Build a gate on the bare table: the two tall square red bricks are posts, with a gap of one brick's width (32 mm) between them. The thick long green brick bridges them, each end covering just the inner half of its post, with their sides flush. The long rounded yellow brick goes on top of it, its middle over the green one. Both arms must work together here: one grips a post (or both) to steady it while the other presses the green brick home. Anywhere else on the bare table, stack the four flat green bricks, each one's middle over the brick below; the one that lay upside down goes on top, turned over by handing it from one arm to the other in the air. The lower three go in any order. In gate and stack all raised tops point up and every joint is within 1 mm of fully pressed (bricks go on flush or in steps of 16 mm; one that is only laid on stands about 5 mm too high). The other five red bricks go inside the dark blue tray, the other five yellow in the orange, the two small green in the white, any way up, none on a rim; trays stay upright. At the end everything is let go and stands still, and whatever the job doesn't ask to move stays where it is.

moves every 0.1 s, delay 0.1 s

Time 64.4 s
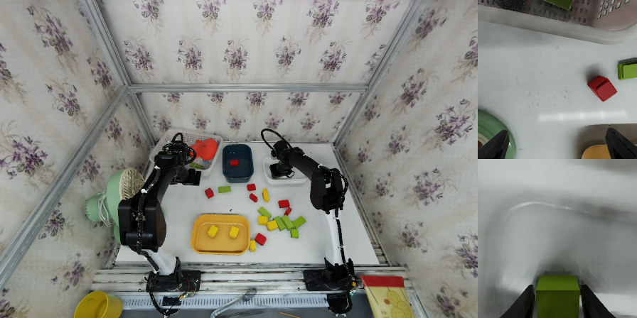C550 R555720406495597524597499525043 L443689373501597526600500497090

R501455487499502501500
R502442476498503501500
R504434457496505501500
R505429446496507501500
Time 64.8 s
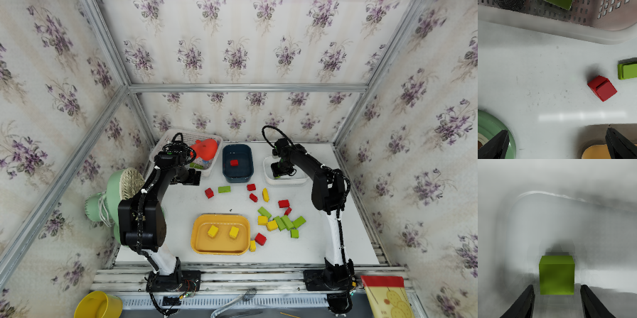C550 R556710401495598521597500523043 L443689373501597526600500497090

R505442442496508501500
R503459443494507501500
R503473446493507500500
R503482459494506500500
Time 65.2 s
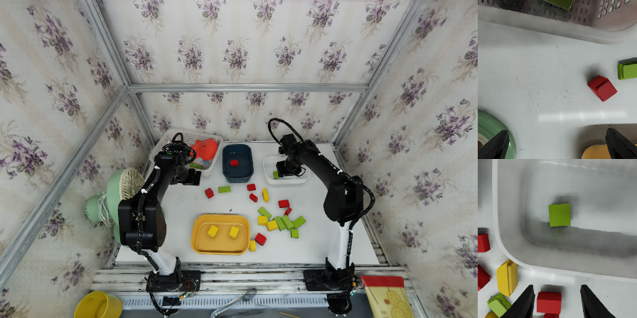C550 R558695386496598518598501517043 L443689373501597526600500497090

R503484459495506500500
R503483457497506500500
R504483450497506500500
R502482460498505501500
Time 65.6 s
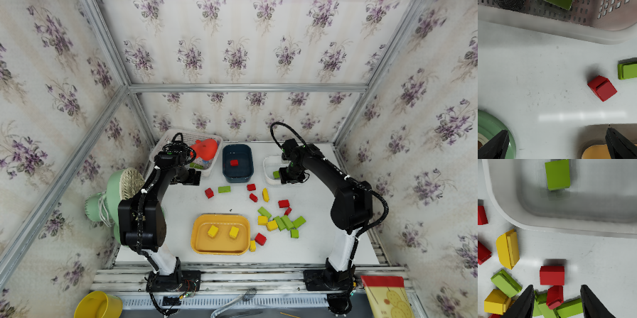C550 R559694373497599512599501513043 L443689373501597526600500497090

R503487461498505501505
R504493459498506500505
R504498451496506500500
R501495462498505501500
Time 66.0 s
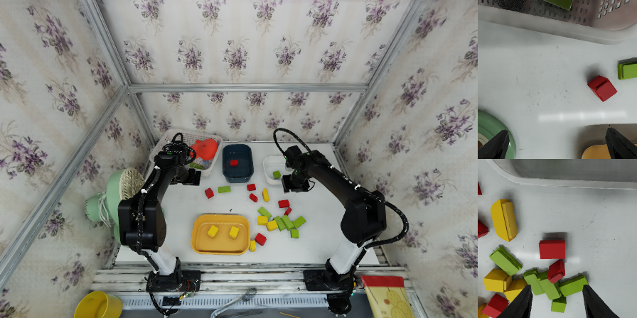C550 R561693360499600508600501509047 L443689373501597526600500497090

R502497464499506501500
R503502462498506501500
R503507455497506500500
R501503465499505501500
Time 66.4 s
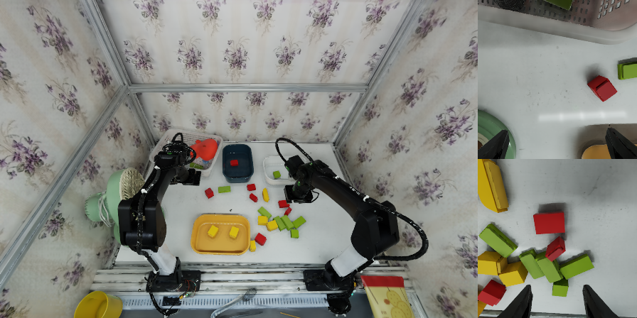C550 R562695348500600505600500504047 L443689373501597526600500497090

R500506468499506501500
R501510467499507502500
R501514464498507501500
R500510470499506502500
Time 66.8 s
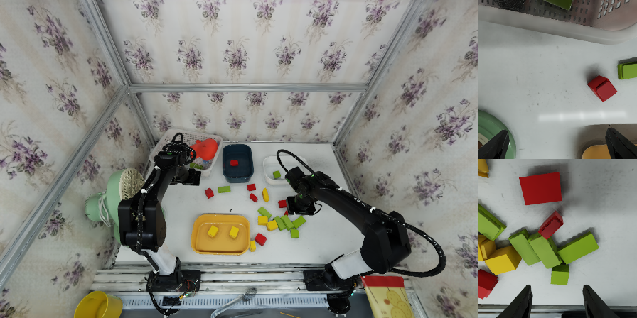C550 R564700337502600502600498500047 L443689373501597526600500497090

R499507477500505502500
R499506481500505502500
R499506482500504502500
R498505484500504502500
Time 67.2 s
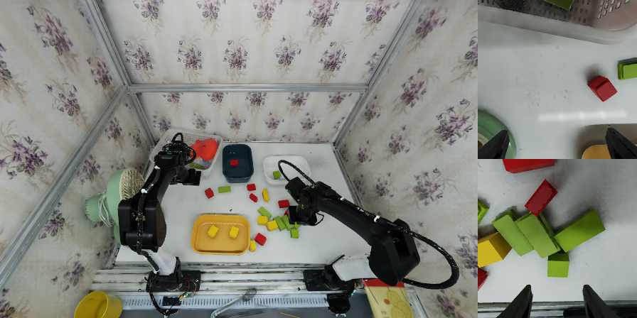C550 R564704330502600500600498497047 L443689373501597526600500497090

R498503487500503502500
R498502489500503501500
R498500492
R499500491
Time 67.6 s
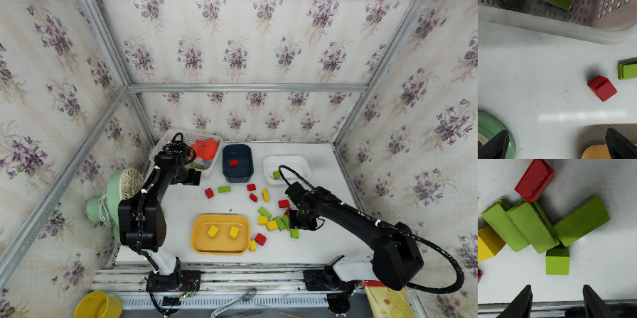C550 R564706327502600500600498495047 L443689373501597526600500497090

R499500490
R500501489499502501500
R500500490
R499499492
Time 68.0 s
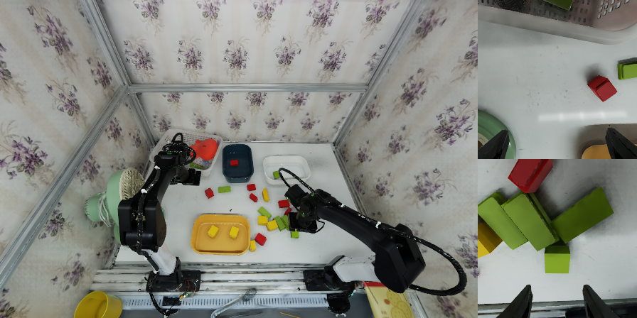C550 R565707325502600499600498494047 L443689373501597526600500497090

R499498494
R499497495
R499497495
R499496495
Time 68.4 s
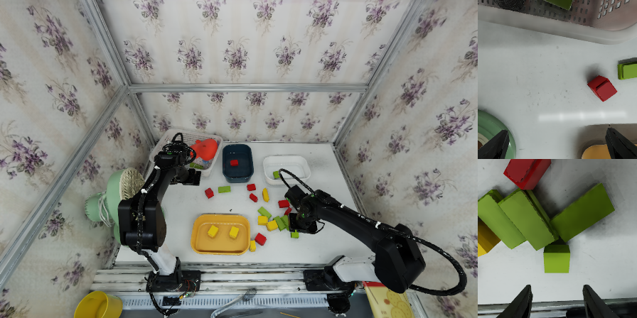C550 R565707325502600499600498493047 L443689373501597526600500497090

R499496495
R499497496
R500499497
R501500497
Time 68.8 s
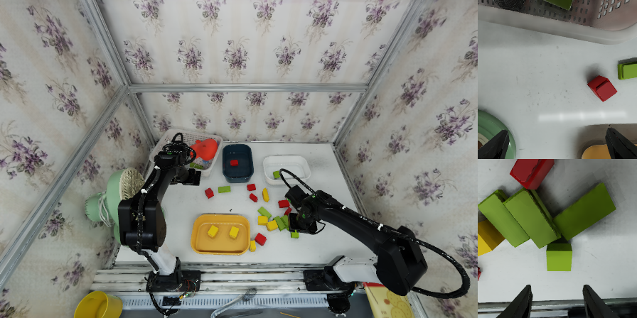C550 R564706325500600500600500493047 L443689373501597526600500497090

R501500498
R501500498
hold
hold
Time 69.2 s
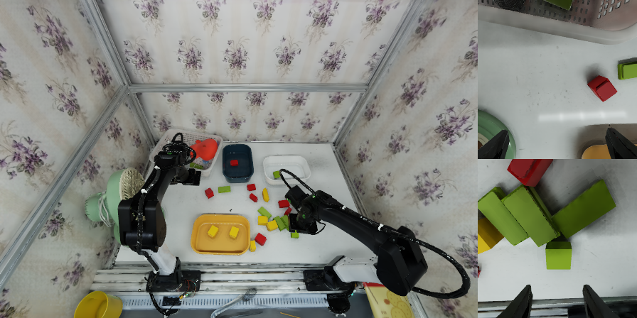C550 R564706324500600500600500492047 L443689373501597526600500497090

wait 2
R500508500
R500516500
R500523500
R498523504
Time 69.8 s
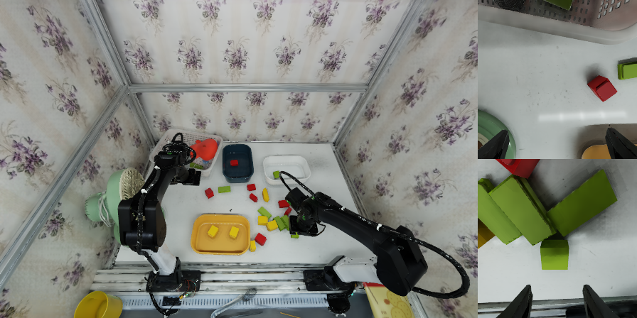C550 R565710322502600498600498492047 L443689373501597526600500497090

R496521506
R495519507
R495516507
R496512507
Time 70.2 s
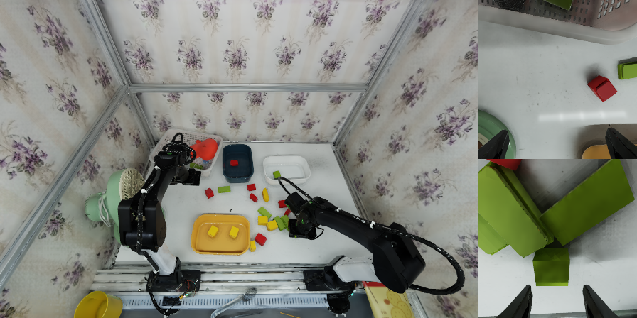C550 R565716322501600498600498493047 L443689373501597526600500497090

R496510506
R497510505
R498512504
R498513503
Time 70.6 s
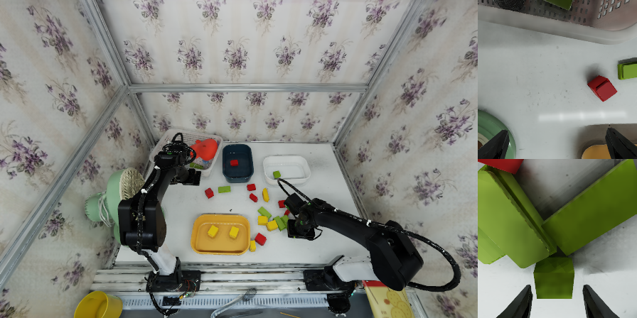C550 R565718322501600499600499493047 L443689373501597526600500497090

R498511504
R498507504
R498504504
R498503503
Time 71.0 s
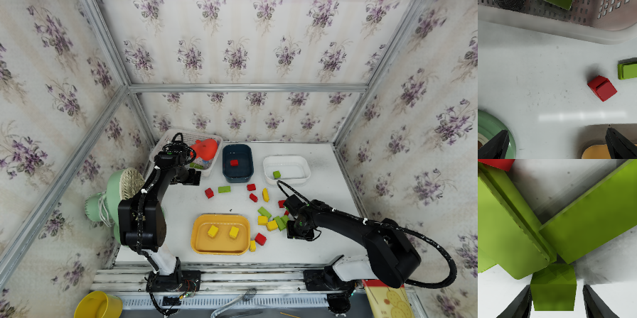C550 R565720323501600499600499493047 L443689373501597526600500497090

R499503503
R499503502
R499503502
R499502502
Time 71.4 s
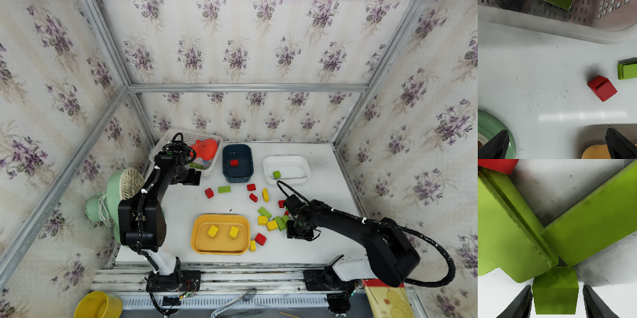C550 R565721323501600499600499493047 L443689373501597526600500497090

hold
hold
hold
hold
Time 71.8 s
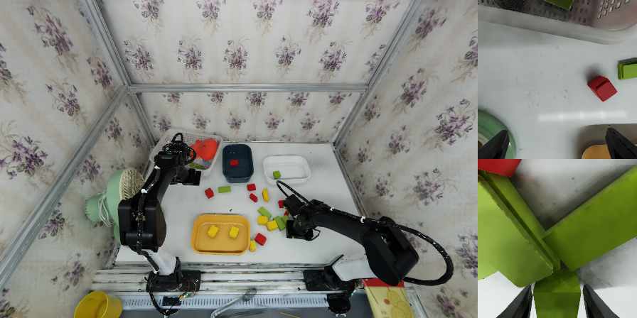C550 R564721323501600499600499493047 L443689373501597526600500497090

R500500500500501500460
R500500500500501500460
R500500500500501500470
R500500500500501500470
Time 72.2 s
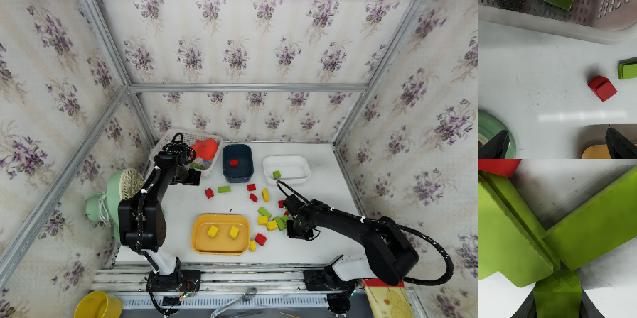C550 R564721323501600499600499492031 L443689373501597526600500497090

R500500500500500500470
R500495500
R500490500
R501472505501500500490
R500455511503500500490
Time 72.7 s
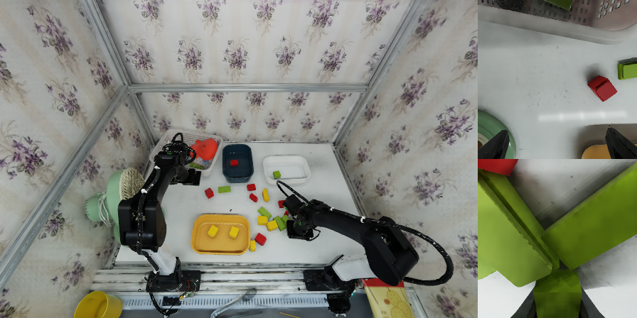C550 R565720323501600498600498492031 L443689373501597526600500497090

R500441523505500501490
R504439529506500499490
R509454532504499497490
R511470534503498496490
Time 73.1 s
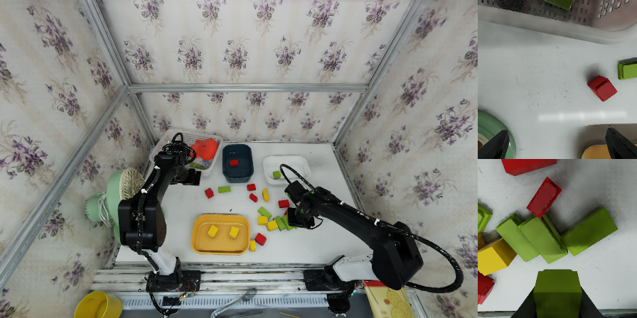C550 R562702334497600507599504489031 L443689373501597526600500497090

R512483535501497495490
R510489527501496495490
R507490532503496497490
R507491536505496497490
